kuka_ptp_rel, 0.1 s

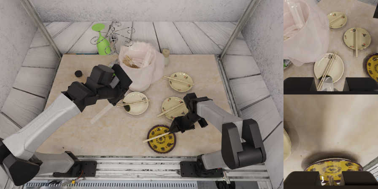R joints 11 86 44 -55 -24 80, 168 -160 60, -19 38 -90, -94 -34 5, 6. L joints -38 79 77 -43 7 16, 276 76 235, 48 -53 -70, -80 -59 -11, 12. Camera -82 -18 866, 51 0 -86, 0 -100 0

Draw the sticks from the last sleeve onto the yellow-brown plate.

R: PTP_REL {A1 0.16, A2 0.35, A3 -0.27, A4 0.16, A5 -0.01, A6 0.01}
R: GRIP(2.9)
L: PTP_REL {A1 0.99, A2 -0.05, A3 2.35, A4 3.81, A5 -0.22, A6 -1.75}
L: GRIP(8.1)
